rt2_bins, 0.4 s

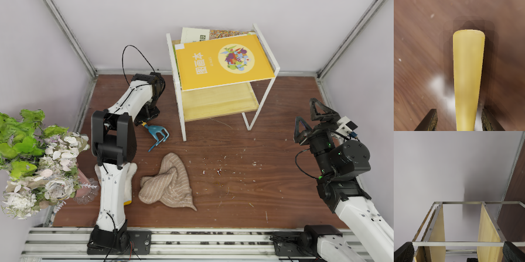R 355 -278 259, 99 13 -1, 0 -3 -100, 92. L 456 291 22, -3 38 -92, 63 -71 -31, 46. Camera 9 58 769, 47 0 -88, 1 -100 1

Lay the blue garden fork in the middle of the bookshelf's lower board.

0 128 128 128 128 128 128 4 128 129 128 128 128 128 143
